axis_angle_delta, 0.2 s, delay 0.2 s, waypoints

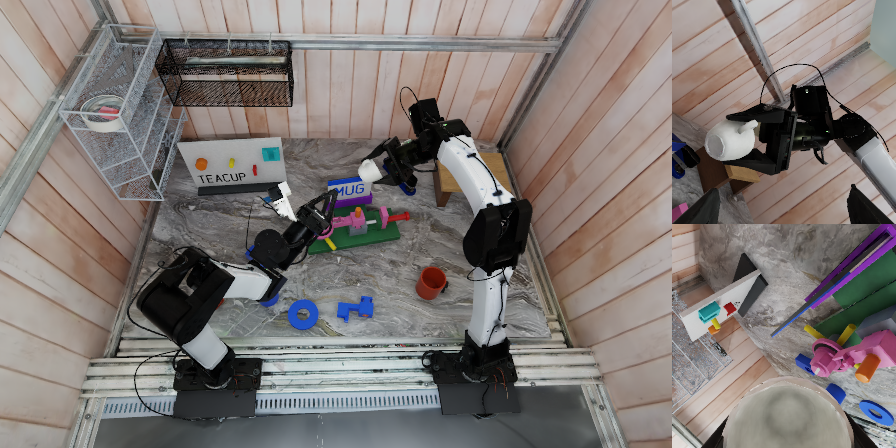R 450 -75 218, 16 73 -67, -57 -49 -66, 62. L 332 40 263, 72 -62 30, -52 -21 83, 77. Camera -180 50 950, 54 -3 -84, -3 -100 2

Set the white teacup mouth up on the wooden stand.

right position: 5.7 -12.2 -3.0; rotation: -0.84 -0.54 0.04 34.6; gripper: 5.7
left position: 0.4 0.0 -2.0; rotation: 0.58 0.78 0.24 3.6; gripper: 7.7
